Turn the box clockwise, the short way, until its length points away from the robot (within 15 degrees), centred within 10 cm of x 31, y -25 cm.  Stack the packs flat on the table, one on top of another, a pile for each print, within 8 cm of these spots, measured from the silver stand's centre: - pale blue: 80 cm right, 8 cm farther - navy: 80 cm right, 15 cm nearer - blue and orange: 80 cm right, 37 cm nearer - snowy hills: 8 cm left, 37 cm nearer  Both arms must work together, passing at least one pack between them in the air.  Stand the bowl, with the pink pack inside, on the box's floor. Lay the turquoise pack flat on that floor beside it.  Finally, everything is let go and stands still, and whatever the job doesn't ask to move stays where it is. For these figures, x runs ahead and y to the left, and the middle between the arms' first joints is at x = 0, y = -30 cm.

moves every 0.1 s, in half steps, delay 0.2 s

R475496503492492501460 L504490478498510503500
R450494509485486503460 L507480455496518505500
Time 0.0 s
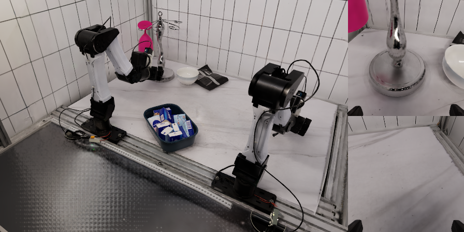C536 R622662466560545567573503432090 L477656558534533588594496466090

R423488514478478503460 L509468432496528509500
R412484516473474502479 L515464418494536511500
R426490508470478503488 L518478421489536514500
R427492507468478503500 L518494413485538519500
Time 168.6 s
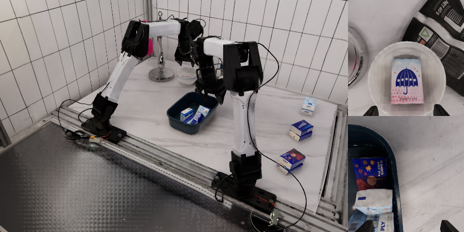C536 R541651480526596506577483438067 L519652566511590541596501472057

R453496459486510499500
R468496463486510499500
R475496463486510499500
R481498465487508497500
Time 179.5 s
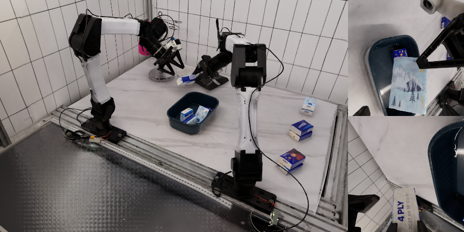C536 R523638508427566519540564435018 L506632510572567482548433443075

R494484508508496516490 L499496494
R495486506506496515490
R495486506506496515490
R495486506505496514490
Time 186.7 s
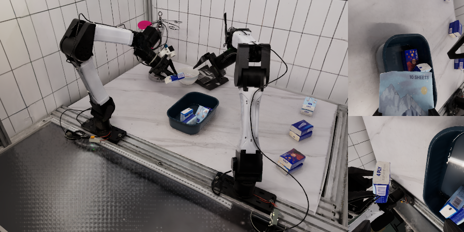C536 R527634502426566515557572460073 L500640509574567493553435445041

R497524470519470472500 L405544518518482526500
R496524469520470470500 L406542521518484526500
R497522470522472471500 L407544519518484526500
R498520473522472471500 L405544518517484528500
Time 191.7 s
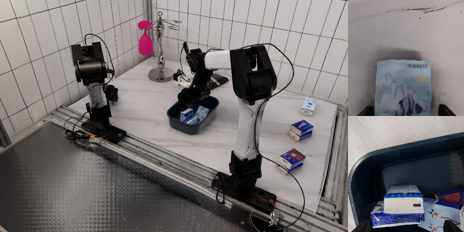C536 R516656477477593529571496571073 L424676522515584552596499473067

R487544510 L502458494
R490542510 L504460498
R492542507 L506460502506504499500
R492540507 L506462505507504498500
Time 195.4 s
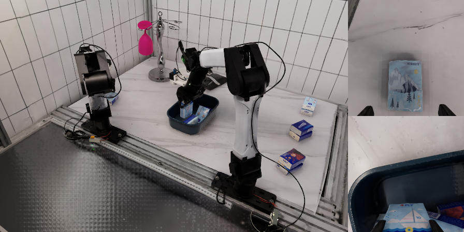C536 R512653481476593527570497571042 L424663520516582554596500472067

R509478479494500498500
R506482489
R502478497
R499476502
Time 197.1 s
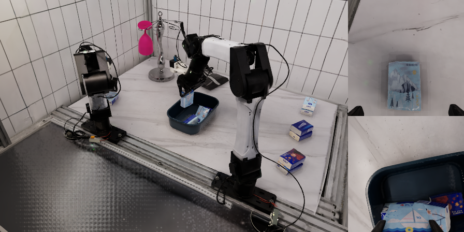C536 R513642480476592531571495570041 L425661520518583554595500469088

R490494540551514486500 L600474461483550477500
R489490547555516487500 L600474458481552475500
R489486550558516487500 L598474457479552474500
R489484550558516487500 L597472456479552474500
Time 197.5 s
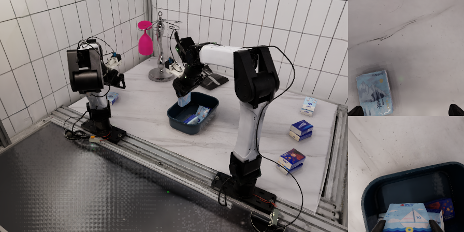C536 R509641480481586548571478567041 L437656518535583543585491448089

R491478548560516488500 L597470456481550473500
R491474548563518487500 L597468456482550474500
R492470547563518487500 L596464457482550474500
R492466547564516489500 L596462457482550474500
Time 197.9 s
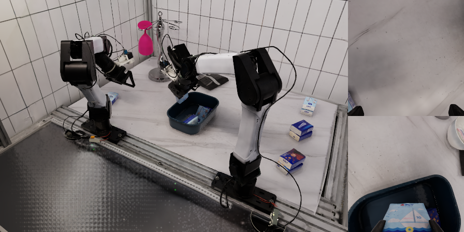C536 R507642484489573568571459557041 L451651514552582524567478430089

R492462547564516489500 L594464456479550474500
R493466542561516489500 L591464454479550474500
R494468538557516488500 L590462455479548474500
R497482530540514490500 L588462454479548474500
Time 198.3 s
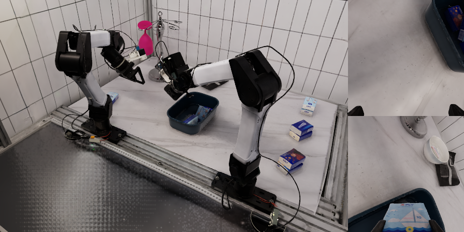C536 R504639488495553584571442541041 L465646511564577504545467417089

R501494521526512492500 L588460454479550474500
R505500514515510494500 L586460453478550473500
R507508508509508494500 L584460453478548473500
R505516504505506494500 L557468458481534478500
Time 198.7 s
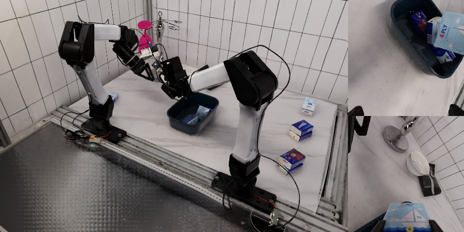C536 R503635492499537593571435527041 L479641507569570482519458411089

R503520502504504495500 L549470459482530481500
R503520502502504494500 L542472462482528484500
R502514501 L544474466484530485500
L538478466483526487500
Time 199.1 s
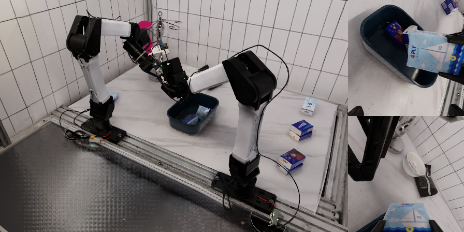C536 R503635493501535594570433524041 L489637504570563466499453412089

L528482466483522489500
L524482468484518491500
L520484470484516491500
L519486472483514492500
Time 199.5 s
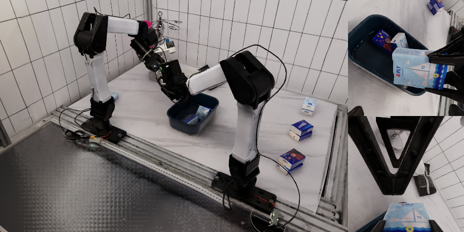C536 R503636493503534594570432523041 L495634503568559456487451414089

L516486472485514493500
L516486472485514493500
L516486472485512493500
L509490474485510496500
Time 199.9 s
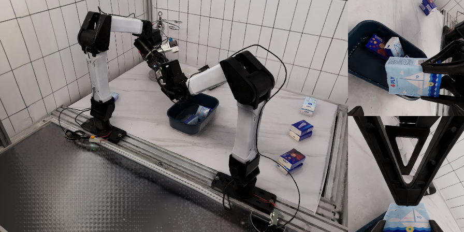C536 R503636493503534594570432522041 L498633502566556451480450416089

L505492476485506496500
L501494478487504497500
L501494478487504497500
L500496480487504497500
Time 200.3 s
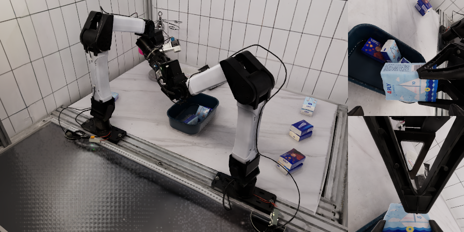C536 R503636493503534594570432522041 L499632501566555448477450417089

L500494480487504497500
L501496483488502499500
L501498488492502501500
L500500493
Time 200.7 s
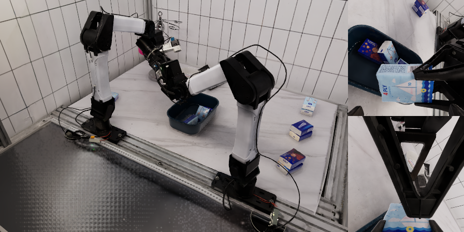C536 R503636493503534594570432522041 L499632500566553446475448418089

L500502497
hold
hold
hold
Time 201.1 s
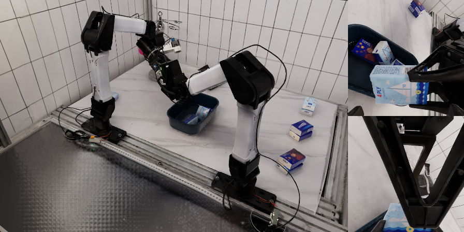C536 R503636493503534594569432523041 L499631498565551444475445420089

L508510499498502499500
L518520496494506501500
L526528489494506501500
L530528488497506500500
L526520489
L520518493
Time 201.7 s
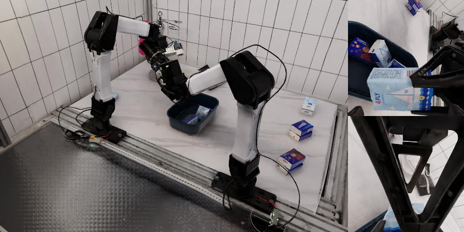C536 R503636493503534594569432523041 L502634497562550440473442423089

L516518495
L514516495
L513514493
L513512493
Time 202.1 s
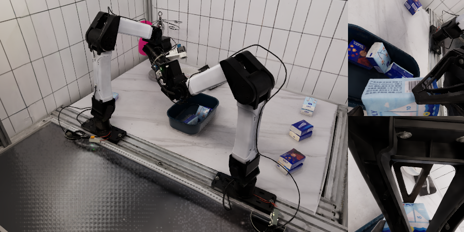C536 R503636493503534594569432523041 L505637495562550439471443423089

L514510491
L512506494
L507502498
L504498501
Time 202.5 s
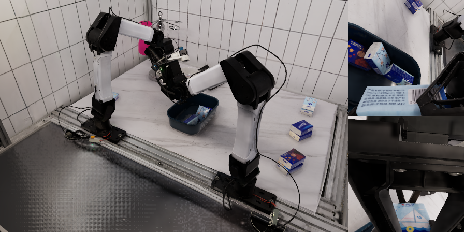C536 R503636493503534594569432523041 L506639493561550439472442424089

L502496501
L500496500
L500494500
L500494500
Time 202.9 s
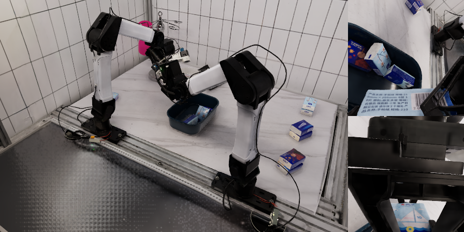C536 R503636493503534594569432523041 L507640493561550439472441424089

L500492500
L500496500
hold
hold
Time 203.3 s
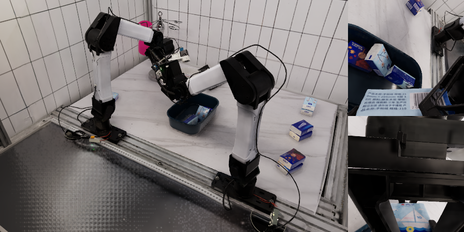C536 R503636493503534594569432523041 L507639493562550440472443423089

hold
L500500500498500499468
L500500500498500499468
L500500500498500499483
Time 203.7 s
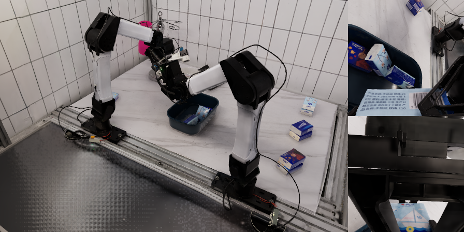C536 R503636493503534594569432523041 L507639493562550440472442423082

L500500500500500500495
L500500500500500500495
hold
L500500500500500500506
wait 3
R500498500500500500526
R500498500500500500526
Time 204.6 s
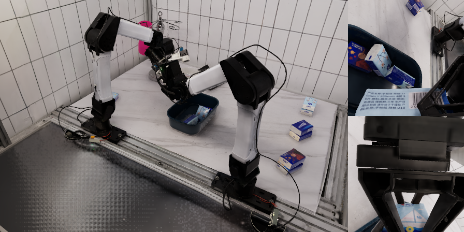C536 R503636493503534594570432523041 L507639493563550440472443423062

R500498500500500500517
hold
hold
hold
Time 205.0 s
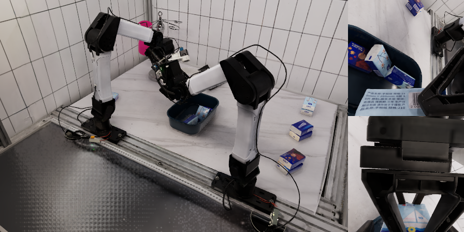C536 R503636493502535594570432523066 L507639493563550440472442423062

R503490477
R501482453
R515472431497502508500
R533468424492506514500
R544476436489510517500
R558488441481510521500 L503504502506506505500
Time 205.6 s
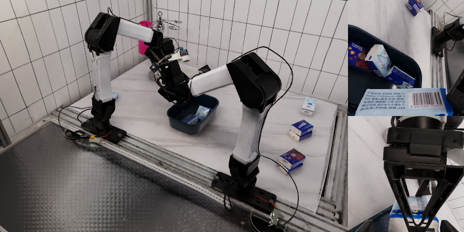C536 R502633485498535594570434526066 L507639493563550440472442423062

R567502443472510527500 L509510504514512508500
R553512457474506521500 L509510504515512507500
R557510455471506525500 L514524511524516511500
R558514451468504528500 L513538515531520519500
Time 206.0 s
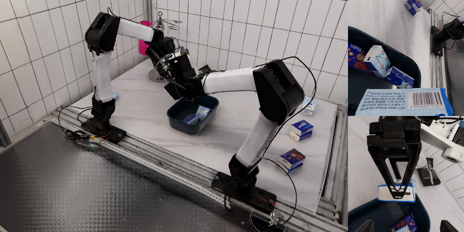C536 R509626476496540592579445527066 L508638492561551440470444423062

R549516459472504524500 L512536517529518517500
R551508453471504528500 L512538517533522520500
R552512449467502530500 L508542519536522522500
R543512457472502524500 L507538518531520519500
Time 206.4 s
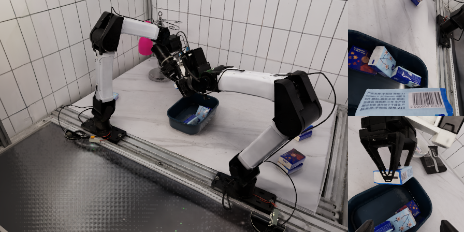C536 R518624470492548587587460530066 L511639493554560441466452419062

R545500451473502529500 L507540518534522521500
R545496448470500532500 L507542520537524524500
R536496460474500528500 L509536522533520520500
R534486458478498529500 L508540519534522521500
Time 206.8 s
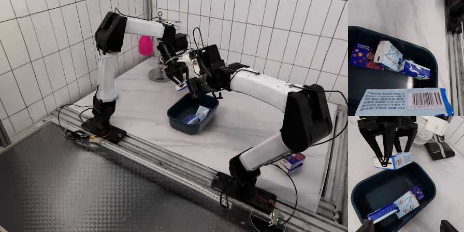C536 R526624464487557581592476531066 L513642494545571446460461417062

R527486455477496530500 L506544522537524524500
R520492465480496523500 L512546527545528524500
R505490476488496516500 L515548527548530526500
R488496486491492508500 L512548530549530528500
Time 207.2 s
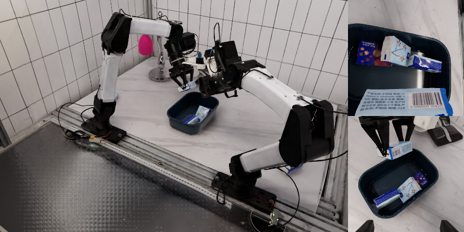C536 R535622458482563576595492530066 L516645495534582453453471416062

R492498494494494505500 L512546534551530529500
R496494499 L510546536551530529500
R496490502 L510546536551530529500
R499490504 L509546537552530527500
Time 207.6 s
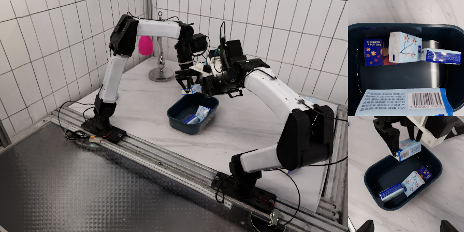C536 R535622456477565572595497532066 L521649495520592468443484419062

R500496503 L509548537552530527500
L505568536545524524500
L503584535535518520500
L502590534528512516500
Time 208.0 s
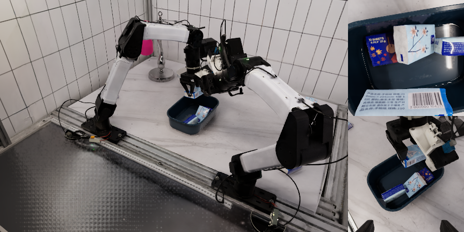C536 R534621456476565572594499533066 L524654497508599486432495426062

L501584531523508513500
L504574528518506509500
L505564524514506505500
L505558519511504506500
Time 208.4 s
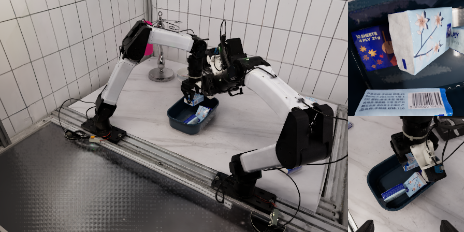C536 R534621456476565572594499533066 L523664499501600495429497430062

L504554518511504506500
L501550518510504507500
L498548516508504506500
L498546516508504506500
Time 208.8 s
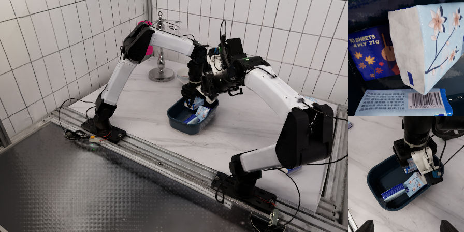C536 R534621456476565572594499533066 L524669499502600496428499430062

L496546515507504508500
L496544515507502508500
L496540515507502508500
L495534514508502509500
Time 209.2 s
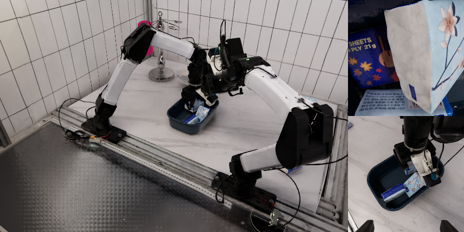C536 R534621456476565572594499533066 L524672499502600497428499431062

L495530514507502508500
L493528512508502509500
L492528514508502509500
L492528514508502509500
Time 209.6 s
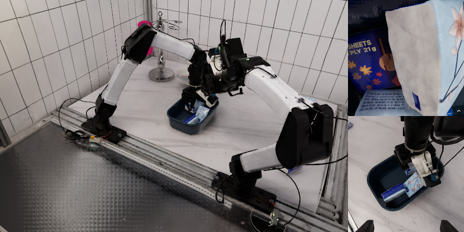C536 R534621456476565572594499533066 L525673499503600497428500431062

L493524510507502508500
L495516506504502505500
L498504503
hold
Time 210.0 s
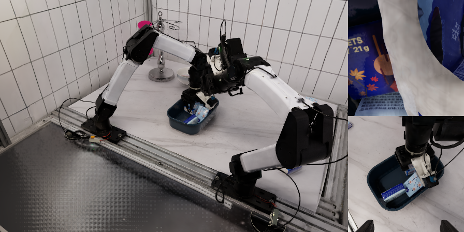C536 R534621456476565572594499533066 L524676501499600499428499431062

hold
hold
hold
R500500500500500500481 L500498500500500500521
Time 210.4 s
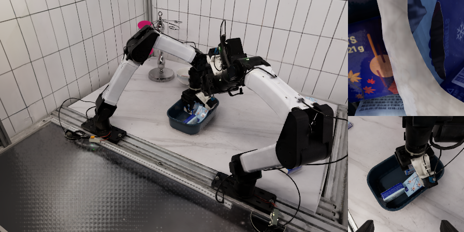C536 R534621456476565572594499533066 L524676501499600500427499431062

R500500500500500500481 L500498500500500500521
R500500500500500500489 L500498500500500500513
hold
hold
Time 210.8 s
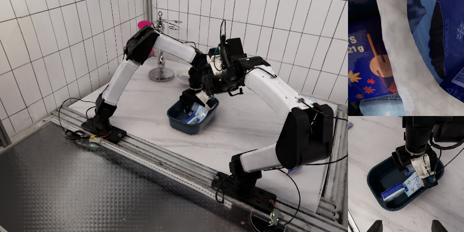C536 R534621456476565572594499533048 L524676501499600500427499431082

hold
L500474500
L500452500
R498508503494506501500 L503422500
R494514508489512501500 L503402500
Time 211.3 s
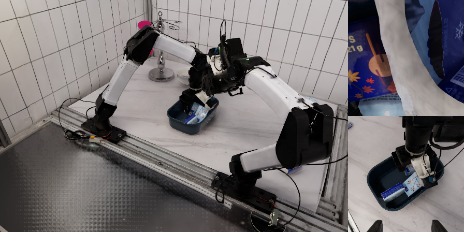C536 R534621456476565572594499533048 L523676501498600500427499431082

R496516509489514501500 L497408498
R494520511486520502500 L482406497497498498500
R496528512480526503500 L471402495492494494500
R496524512480528503500 L471398495493494490500
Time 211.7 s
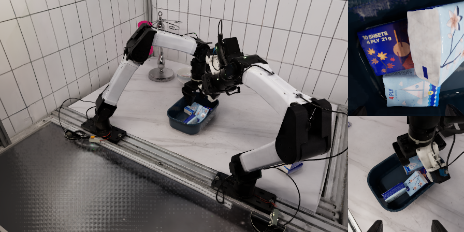C536 R533623457478568569595501530048 L526665502499600500427500432082

R496528515476532502500 L464396495485488476500
R496536515472538504500 L452404496480482467500
R493544515468540503500 L442414493473478459500
R493548515465544503500 L445420493471478455500
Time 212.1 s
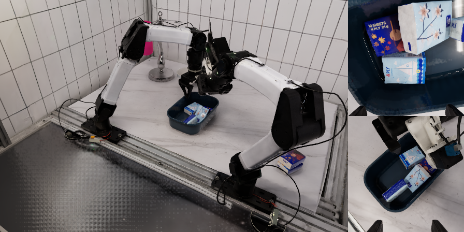C536 R530628460484576563598505518048 L521654501503600497429500429082

R495548514465544503500 L457424490472478451500
R494546511465544503500 L464426488471480450500
R494546508465544503500 L465426486471480450500
R492548507463544502500 L466426489472480448500
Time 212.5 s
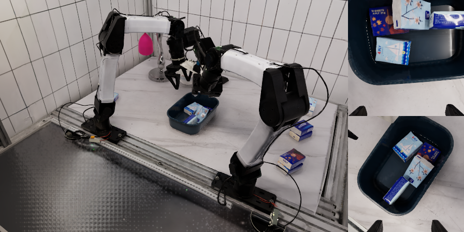C536 R527635465493586551600509498048 L509644502520597487439502421082

R494548505464542500500 L464424488472482448500
R493550502462542501500 L463422486472482448500
R493550500460542502500 L464420485470484447500
R491550498460540502500 L464422485472484448500
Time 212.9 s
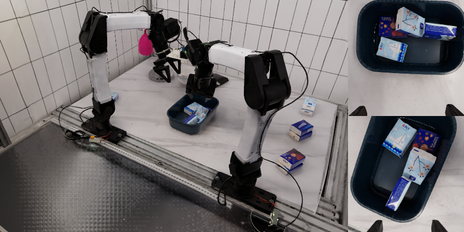C536 R525641469500593537597509477048 L500635502541589480451503413082

R496538489469530501500 L481440483479492459500
R499538489466530502500 L480444480481494463500
R499536489466532502500 L480448480481494465500
R499532492470526500500 L481456483483494469500
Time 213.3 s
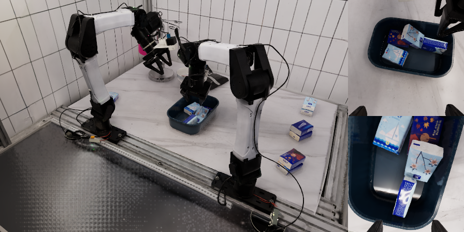C536 R522648472502597523591507460048 L493627503560577477462502408082

R500536487468526498500 L492462484490498477500
R502532481468524498500 L502472481493504482500
R503530487470524500500 L504480485495504486500
R505528481473520499500 L504482488497502488500
